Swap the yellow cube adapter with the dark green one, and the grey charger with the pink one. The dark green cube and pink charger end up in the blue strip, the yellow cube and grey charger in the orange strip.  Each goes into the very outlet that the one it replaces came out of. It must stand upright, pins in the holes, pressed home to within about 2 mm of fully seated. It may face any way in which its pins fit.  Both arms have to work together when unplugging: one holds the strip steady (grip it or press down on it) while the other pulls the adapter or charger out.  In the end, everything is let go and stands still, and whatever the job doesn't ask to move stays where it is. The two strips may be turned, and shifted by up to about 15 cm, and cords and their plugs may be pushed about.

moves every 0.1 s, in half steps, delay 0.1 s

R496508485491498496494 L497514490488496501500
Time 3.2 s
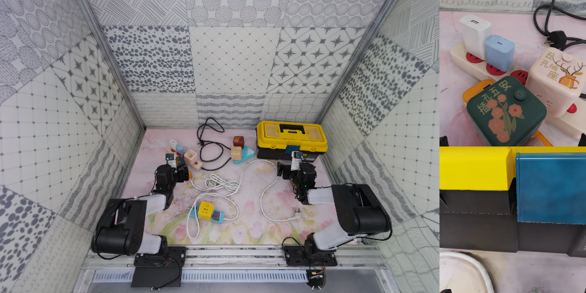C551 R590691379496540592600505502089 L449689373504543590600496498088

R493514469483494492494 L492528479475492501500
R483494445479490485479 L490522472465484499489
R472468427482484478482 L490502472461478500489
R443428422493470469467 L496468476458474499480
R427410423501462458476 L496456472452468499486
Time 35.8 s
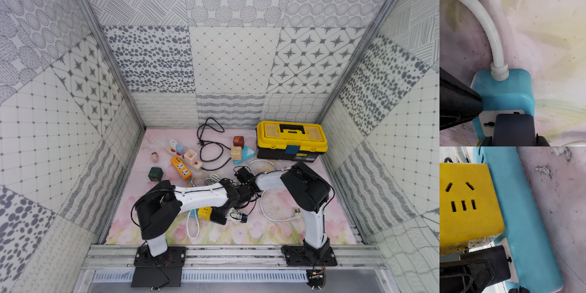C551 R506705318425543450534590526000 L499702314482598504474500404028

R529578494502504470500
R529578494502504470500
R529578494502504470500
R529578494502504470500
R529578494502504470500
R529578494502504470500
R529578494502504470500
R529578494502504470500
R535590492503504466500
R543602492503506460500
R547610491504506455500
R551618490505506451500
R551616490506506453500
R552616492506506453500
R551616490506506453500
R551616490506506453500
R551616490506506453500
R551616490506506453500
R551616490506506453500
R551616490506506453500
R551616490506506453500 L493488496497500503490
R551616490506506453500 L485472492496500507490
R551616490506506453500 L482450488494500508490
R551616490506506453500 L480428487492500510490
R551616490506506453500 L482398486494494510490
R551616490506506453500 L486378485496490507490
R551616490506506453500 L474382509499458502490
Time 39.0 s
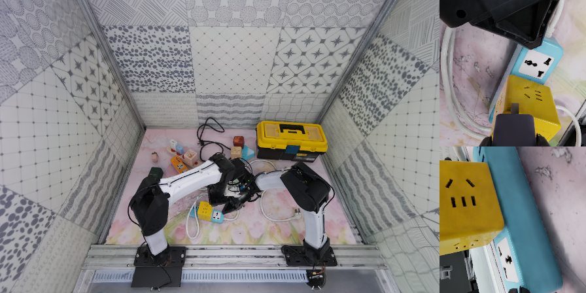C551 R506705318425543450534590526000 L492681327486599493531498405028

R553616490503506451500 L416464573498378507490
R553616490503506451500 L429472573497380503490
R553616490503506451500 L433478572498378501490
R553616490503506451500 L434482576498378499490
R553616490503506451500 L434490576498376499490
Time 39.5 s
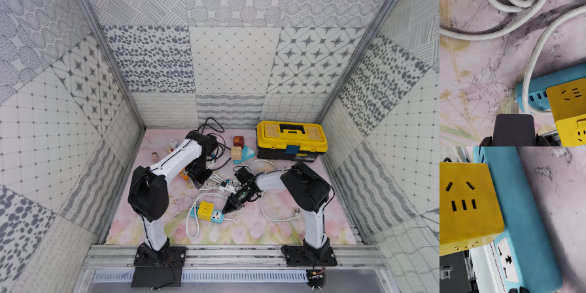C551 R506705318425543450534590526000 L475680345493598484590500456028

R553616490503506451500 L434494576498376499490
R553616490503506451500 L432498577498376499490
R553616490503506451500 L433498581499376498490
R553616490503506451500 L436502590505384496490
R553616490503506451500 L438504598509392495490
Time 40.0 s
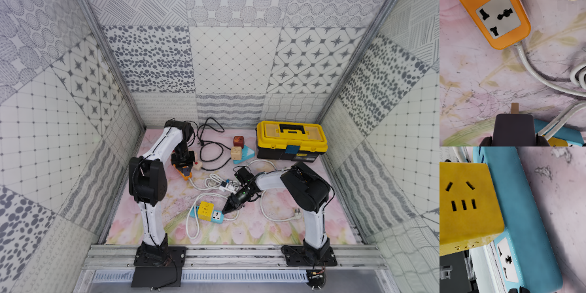C551 R506705318425543450534590526000 L459683363506598483595500532028

R553616490503506451500 L461526575509422495490
R553616490503506451500 L478544550507448496490
R553616490503506451500 L497544513499474498490
R553616490503506451500 L509538493496490499490
R553616490503506451500 L509518495
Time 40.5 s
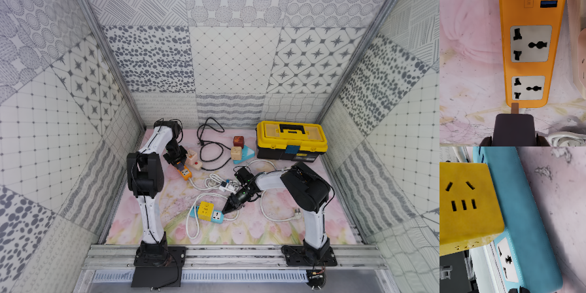C551 R506705318425543450534590526000 L453693371511599487578499562028

R553616490503506451500 L508502498
R553616490503506451500 L507492502
R553616490503506451500 L506492500
R553616490503506451500 L508490498
R553616490503506451500 L506490498
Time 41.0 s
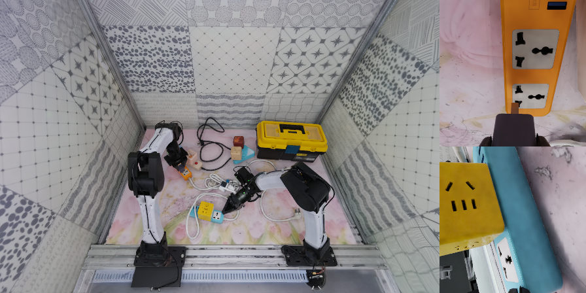C551 R506705318425543450534590526000 L453694371511599488578499563028

R553616490503506451500 L506492498
R553616490503506451500 L501492498
R553616490503506451500 L499492498
R551616490503506451500 L499492498
R553616490503506451500 L500492500
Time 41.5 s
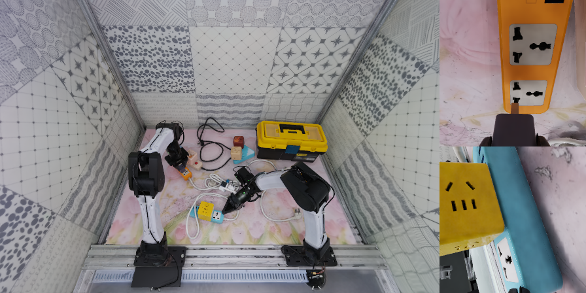C551 R506705318425543450534590526000 L454694371511599487578500563028

R553616490503506451500 L500494500
R553616490503506451500
R553616490503506451500
R553616490503506451500
R553616490503506451500 L501504502
R553616490503506451500 L502510501
R553616490503506451500 L503514503
R553616490503506451500 L503518503501500498490
R553616490503506451500 L503522503
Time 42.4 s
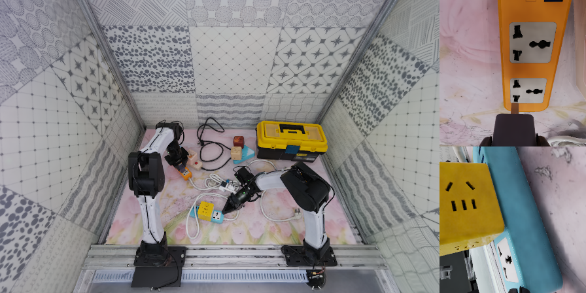C551 R506705318425543450534590526000 L454693371511599487578499563028

R553616490503506451500 L503526503
R553616490503506451500 L501526502
R553616490503506451500 L501526502
R553616490503506451500 L500526500
R553616490503506451500 L500524500
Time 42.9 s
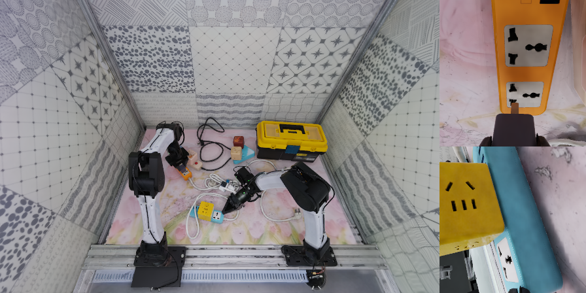C551 R506705318425543450534590526000 L454695371512599488578498563028

R553616490503506451500 L500522500
R553616490503506451500 L498520501
R551616490503506451500 L500520500
R553616490503506451500 L499518498
R553616490503506451500 L498512501
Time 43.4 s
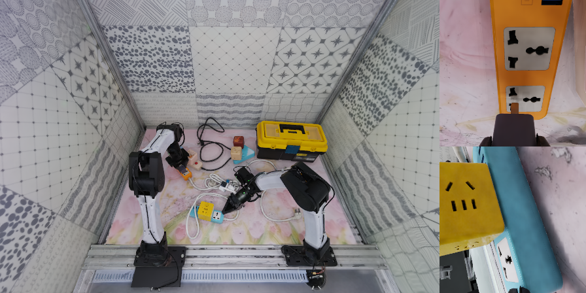C551 R506705318425543450534590526000 L454697371512599488578498563028

R553616490503506451500 L498510501
R553616490503506451500 L498504501
R553616490503506451500
R553616490503506451500
R553616490503506451500
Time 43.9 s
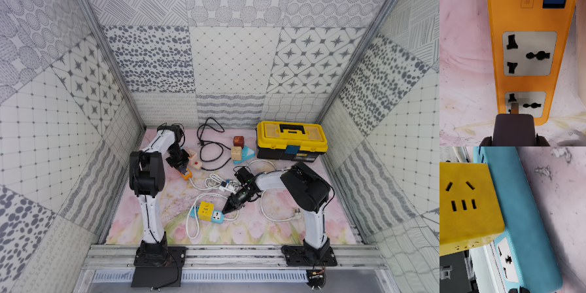C551 R506705318425543450534590526000 L454698371512598488578498563028

R553616490503506451500 L499504498
R553616490503506451500 L499510498
R553616490503506451500 L499514498
R553616490503506451500 L500514500
R553616490503506451500 L500516500
R553616490503506451500 L500516500
R553616490503506451500 L499518498
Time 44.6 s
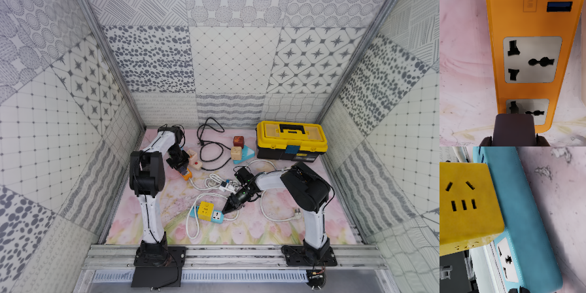C551 R506705318425543450534590526000 L454700371512598488578498563028

R553616490503506451500 L499516498
R553616490503506451500 L499518498
R551616490503506451500 L499520498
R553616490503506451500 L499522496498502501490
R553616490503506451500 L498522499
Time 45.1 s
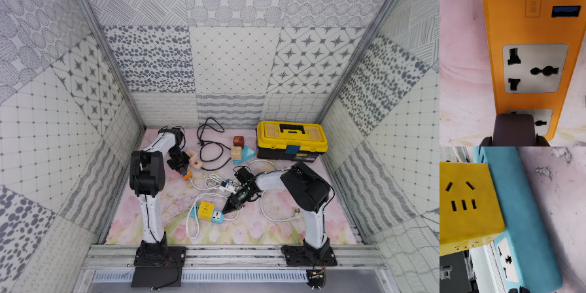C551 R506705318425543450534590526000 L454702371512598488578498563028

R553616490503506451500 L498522499
R553616490503506451500 L498520499
R553616490503506451500 L499520498
R553616490503506451500 L499520498
R553616490503506451500 L499520498
R553616490503506451500 L498520499
R553616490503506451500 L498522499
R553616490503506451500 L498522499
R528562495502502477500 L499510498497500503514
R502506499499498502500 L500500500497500503508
R502494499 L498496501497500503517
R502482499499500502500 L498488501498500501508
R501470502 L499478502501500502508
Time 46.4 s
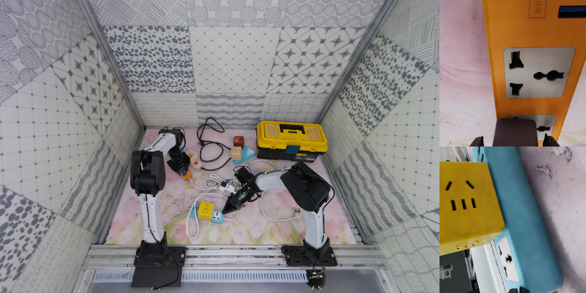C551 R506704318425543449535590525000 L454703371512598486578499563045

R501458502 L499476502
R499462504 L497462490496502501500
R499472504 L497448480492502502500
R489488507499504498500 L502420479497510503500
R480496510497510497500 L507396481505516505500
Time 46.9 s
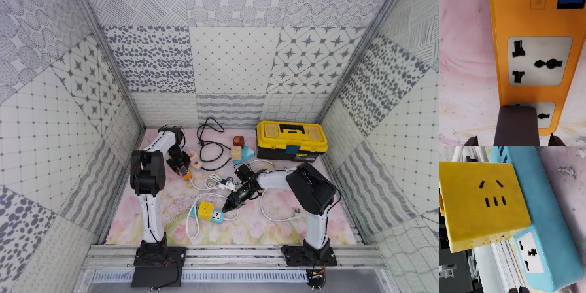C551 R506699318425543450535590524000 L455698369512598483578501562047

R467494507498514494500 L535392447512538505519
R457494503502516493500 L560392409519556507519
R458502497504516493500 L578408369519568507522
R463514494504514493500 L581428355517570510512
R481528497502512493500 L577450358517570510512
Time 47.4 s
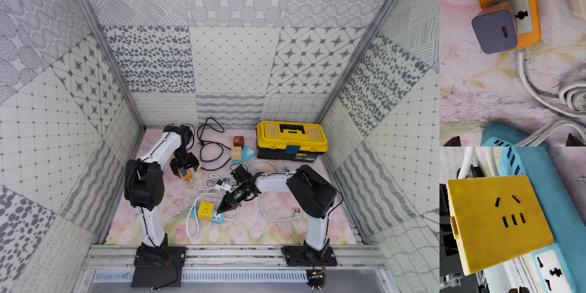C551 R499698316424544452539590521000 L468684351506599488594498534077

R494536502503508495500 L575464367519568507506
R500534508503506495500 L577476373522566504500
R502530508503504497500 L581480380525566499500
R502528508503504497500 L566498407522554498500
R502528508503504495500 L552512434519540495500
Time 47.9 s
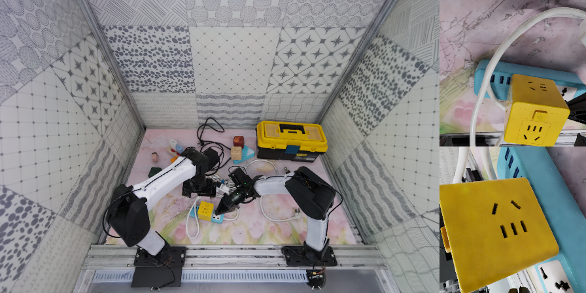C551 R498699315423544454539590521000 L486681320499600495598500482082

R504530507503504495500 L523524469514520498500
R504530505503504495500 L504526491510506499500
R505528505 L500510506510500497500
R505522503 L501498510512498497500
R501510504 L504490513511498495500
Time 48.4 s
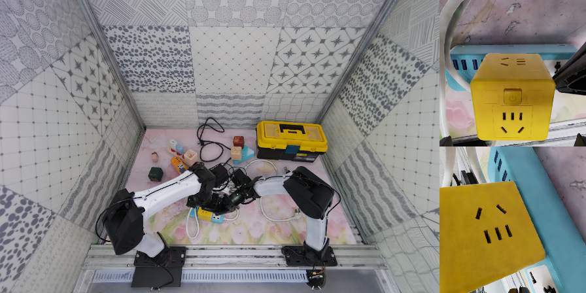C551 R498702315424546455541589521000 L487686316498600495597501476082

R499502504 L501490512510498497500
L500490508510498497500
L500488508508498498500
L500490506508498498500
L501492504
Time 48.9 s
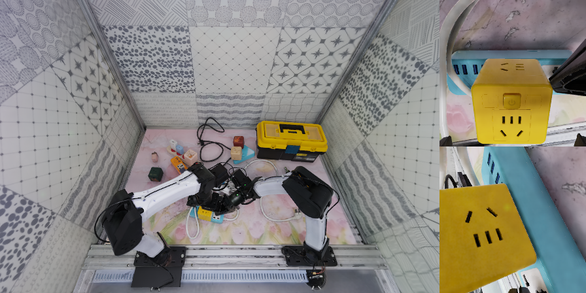C551 R498702316423547456541588521000 L487685317499600498597501477082

L501496502
hold
hold
hold
R498504501 L508516508503502495500
R499508502 L513532517506502492500
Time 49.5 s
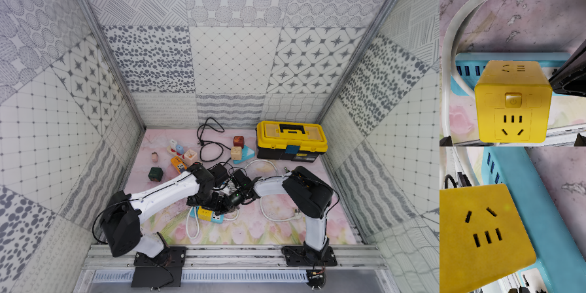C551 R498703316424547455542588521000 L488686318500600500597500477082

R499512502 L510552514505502495500
R499512504 L505562511501502498500
R497508505 L499554504498502501500
R497508503 L496546501497502503500
R506520500503502495500 L496530501
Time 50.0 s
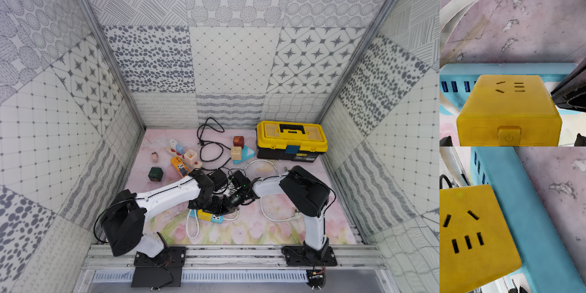C551 R498705316424546455542588521000 L488695317500600500597500477082

R516536500503504487500 L497520503
R536568496504508470500 L497514505
R554600493504512455500 L497512503
R572630491501516442500 L494512502
R588658488498520426500 L494512500495502504500
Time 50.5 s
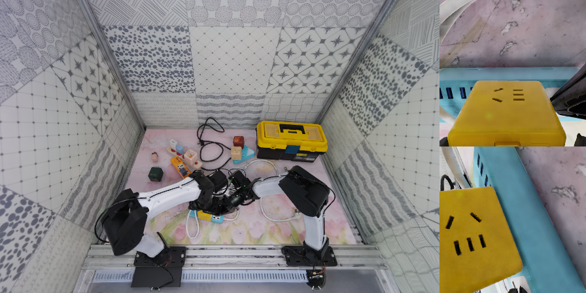C551 R498705316423546455540589522000 L488696318501600501597500477082

R588658488498520426500 L494510500497502503460
R588656488498518426500 L498506499497502503460
R588656488498518426500 L499502498498502501460
R588656488500518425500 L502502499498500501460
R588656488500520425500 L502502499498500501460
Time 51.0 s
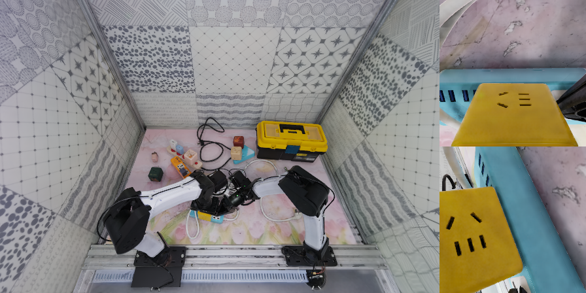C551 R498705316423545455539589521000 L487697318499600500597501476059

R588656488500520425500 L502502499498500501460
R588656488500520425500 L502502499
R587654491500520425500 L501502498
R585652491502518425500 L499502498
R585652491500518425500 L500502500
R588654488500520425500 L502502499
R588656488500520425500 L501502498
R588656488500520425500 L502502499
R585652491502520425500 L502502499
R585652491502520425500 L494488493497498503490
R587652491502520425500 L488474487493500506490
R587654493500520425500 L486454485491500507490
R587654493500520425500 L483434482492500508490
R587654491500520425500 L483406482493506506490
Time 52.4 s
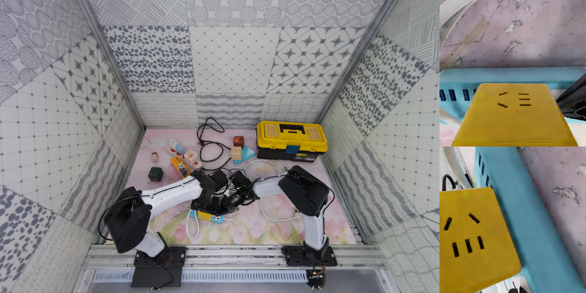C551 R498705316423545455539589521000 L487695318498600498597501475059

R588656488500520425500 L481390483493514506490
R588656488500520425500 L467390515498528501490
R587654491500520425500 L456394550501542498490
R585652491502518425500 L432416593501548498490
R587652491500518425500 L418440616500556500490
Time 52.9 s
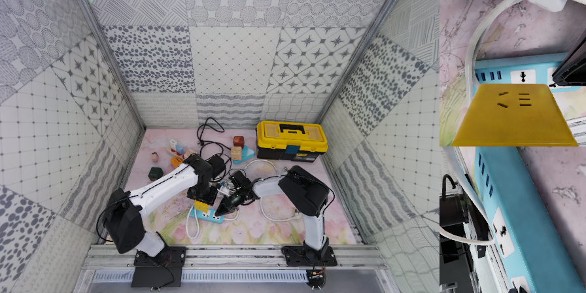C551 R498705316423545455539589521000 L481675330499600499592500462059

R588656488500520423500 L410466624497558503490
R588656488500520425500 L408476625497562503490
R547584491501510460500 L409476622498564501490
R508510498501500496500 L408474625499564498490
R505498496501500496500 L408478627500560500490
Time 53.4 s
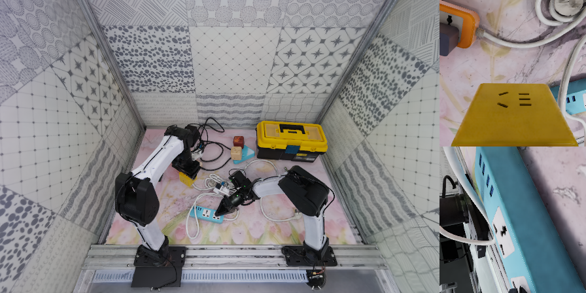C551 R498705316423544455539590521000 L461673359498600498579500438059

R505486496499500496500 L408484627502556499490
R506474498500502494500 L419502628506546500490
R506460500 L429516627513538501490
R521456494498498492514 L464542580508524500490
R531450493496496493507 L496558536504514499490
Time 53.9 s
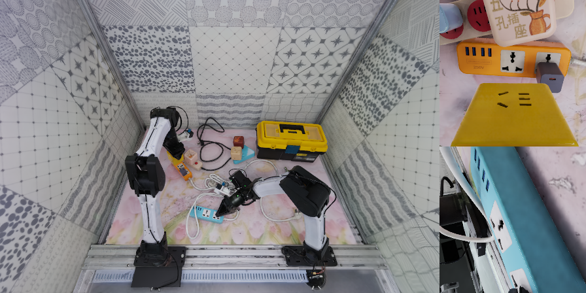C551 R500704315425547454543588518003 L445679383497600502566503425059

R548430510505494496516 L515550500499508498490
R563412526515496502510 L523534492499506498490
R590404556533502506531 L521506502506504498490
R611408573547506506524 L517486510510504497490
R631428582554510500537 L513478511510502497490
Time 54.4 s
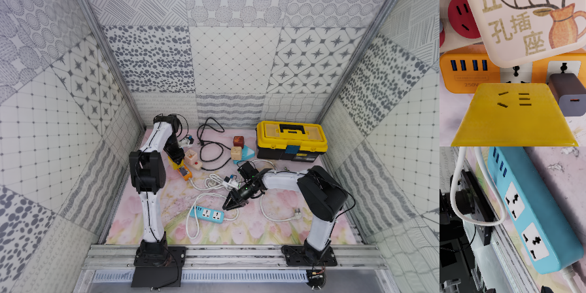C551 R516691326422552465545585526048 L445689381497600496564499423059

R637446583557512495525 L510478508510502497490
R623458570550512493529 L512476505508502498490
R606462562545510492517 L512476505508502498490
R574464542533506493515 L511476503508502498490
R550466530526502495507 L509478504508502498490
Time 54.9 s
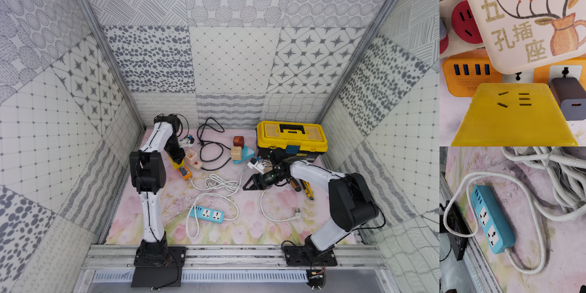C551 R538685342422561490553575539086 L446689381497600497563500422059

R525470514518498497500 L505478503506500498490
R512472505515496500500 L502484501
R504474501511496501500 L502494501
R502474499511496501500
R501472502511498501500
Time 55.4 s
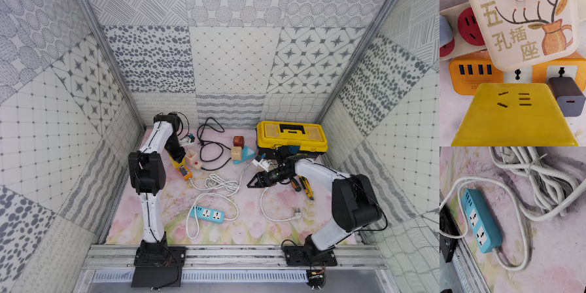C551 R539685343422562491554573541088 L447686382497600500563501422059

R501472502511498501500
R501476502509498502500
R501484502
L499504496
L499504496
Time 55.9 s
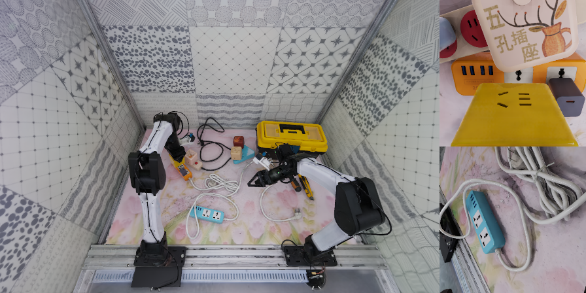C551 R539681343422562493553571546088 L447686382498600500563502422059

L499504498
L499504498
L499504498
L498504501
L500504500
hold
hold
L500504500
L498504501
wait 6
L502510499
L504514499499500498490
L506522498499498496490
L508528498
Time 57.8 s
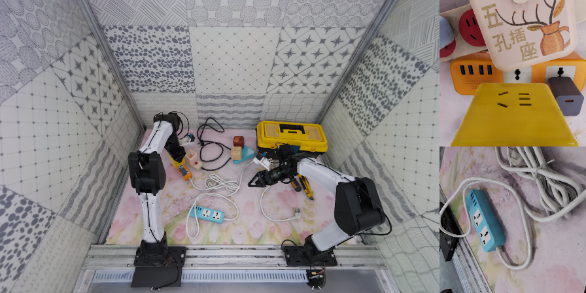C551 R540681343422562492553572545088 L447686382498600500563501422059

L506528498
L504526501
L505522503
L503520503
L503518503
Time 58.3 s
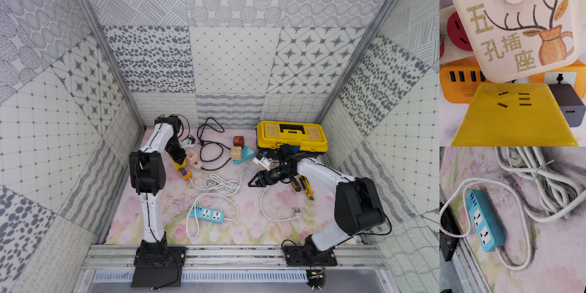C551 R540681343422562493553572545088 L447690381499600499563500422059

L503518503
L502516501
L504512499
L502510499
L503510497
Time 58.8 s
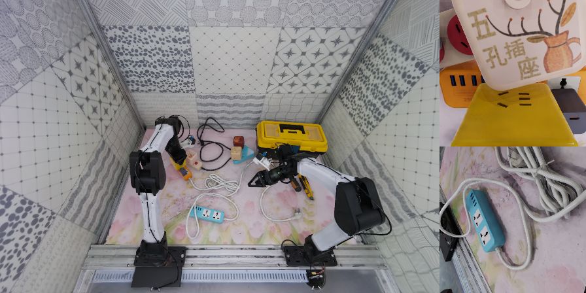C551 R540681343422562493553572545088 L447691382499600499563500423059

L504508499
L504508499
L502504499
hold
hold
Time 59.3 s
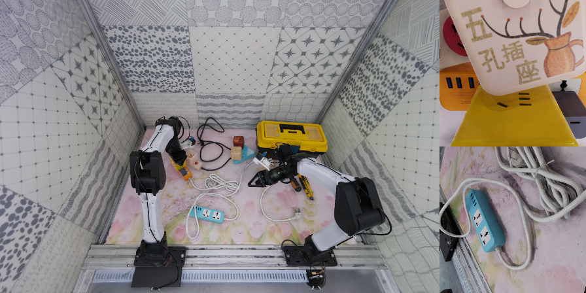C551 R540681343422562492553572545088 L448693381499600499563500423059

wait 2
L502504499
L502508499
L502514499
L502518499
L501522498496500499490
L501528496
